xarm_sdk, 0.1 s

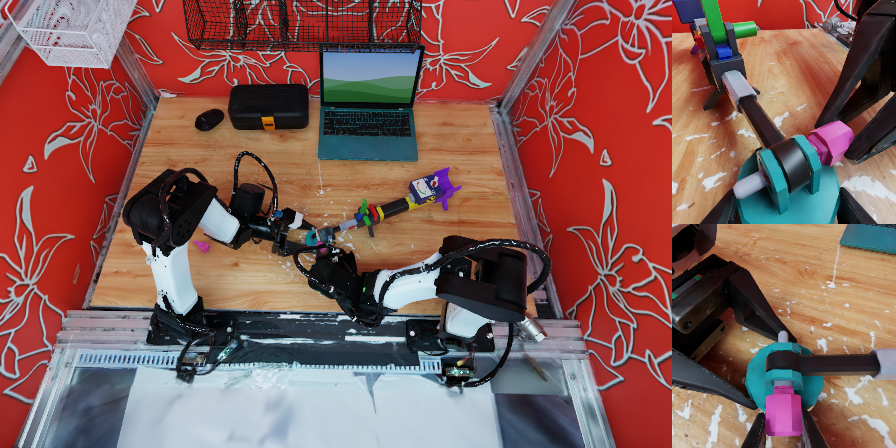R 190 0 50, 78 37 -50, 41 -91 -3, 20. L 233 38 28, -10 -96 -26, -99 11 -1, 61. Camera -154 -33 869, 46 0 -89, 2 -100 1
right.set_servo_cartesian([190.3, 0.3, 49.9, -176.1, -59.7, 20.8])
right.set_gripper_position(178)
left.set_servo_cartesian([233.0, 38.1, 28.4, -177.1, -74.7, -99.0])
left.set_gripper_position(542)

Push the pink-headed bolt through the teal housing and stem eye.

right.set_servo_cartesian([195.4, 2.7, 59.1, -175.6, -59.1, 18.5])
right.set_gripper_position(71)
left.set_servo_cartesian([226.1, 37.1, 28.3, -181.1, -75.4, -96.6])
left.set_gripper_position(447)
